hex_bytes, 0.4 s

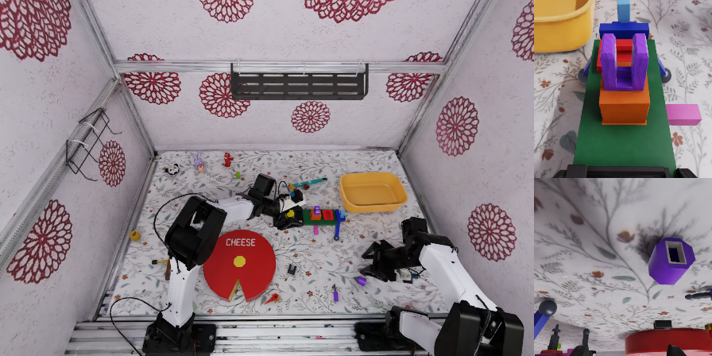R 310 807 318, -51 84 18, -35 -1 -94, 46. L 116 808 492, 87 49 1, 1 1 -100, 60. Camera 885, 0 77 64, 100 0 0

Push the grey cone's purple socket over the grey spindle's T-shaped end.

8C889B7F983582B864769800800800800800800724
